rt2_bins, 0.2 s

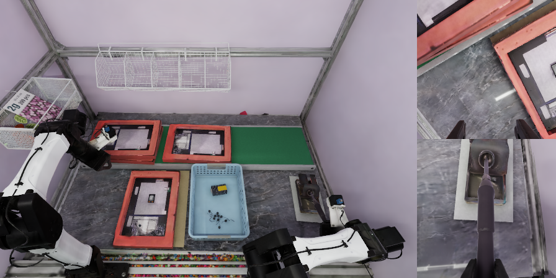R 129 -463 124, 58 -11 -80, -4 -99 11, 13. L 329 323 185, 21 -13 -97, -50 -87 1, 47. Camera -108 -61 873, 63 0 -78, 0 -100 1

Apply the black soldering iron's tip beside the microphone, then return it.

0 137 122 126 126 128 121 255 128 128 128 128 128 128 124
